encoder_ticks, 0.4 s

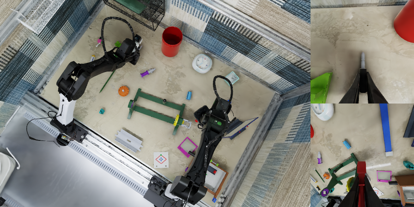R joints 5 104 96 -67 -9 29, 390 -241 166, 21 18 -96, -35 -90 -25, 13. L joints -9 127 82 -7 -4 -5, 542 231 15, 62 -3 -78, -4 -100 0, 14. Camera 163 -126 1189, 16 9 -98, 53 -85 0
2110,3230,3135,1281,1947,2373,13,1945,3488,2985,1972,2005,1987,14

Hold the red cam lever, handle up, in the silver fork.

2085,3225,3190,1096,1832,2542,0,1945,3488,2985,1972,2005,1987,0
